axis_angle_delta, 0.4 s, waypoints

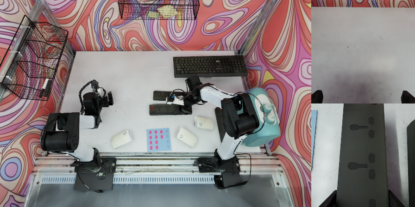R 291 -100 50, -3 61 -79, 100 2 -2, 56. L 378 309 73, 90 2 -45, 3 -100 0, 92. Camera -142 -2 945, 46 1 -89, 0 -100 -1

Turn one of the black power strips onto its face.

right position: 0.7 1.0 2.5; rotation: 0.31 0.44 -0.84 6.8; gripper: 1.5
left position: 0.3 -1.5 1.0; rotation: 0.31 -0.42 -0.85 8.1
